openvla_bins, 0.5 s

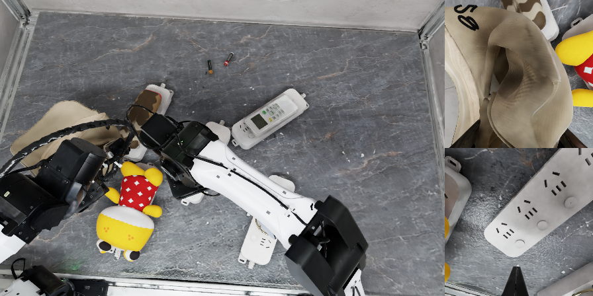R -60 78 772, -4 31 95, 93 -33 15, 0. L -285 44 712, -20 -20 96, 55 79 28, 70. Camera 841, 0 -34 -94

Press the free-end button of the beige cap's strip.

128 128 128 128 128 128 0 128 128 128 128 128 128 172
